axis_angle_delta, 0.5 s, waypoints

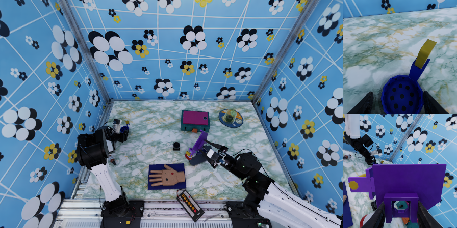R 209 -78 258, 64 77 -2, 64 -52 56, 44. L 450 398 21, 85 -19 -49, -22 -98 0, 69. Camera -119 67 883, 64 0 -77, 1 -100 0

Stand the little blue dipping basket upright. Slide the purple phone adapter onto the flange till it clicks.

right position: 0.0 -0.1 -0.1; rotation: 0.79 0.53 0.32 0.2; gripper: 3.7
left position: -5.0 -2.2 5.6; rotation: -0.49 0.87 0.10 8.2; gripper: 6.5
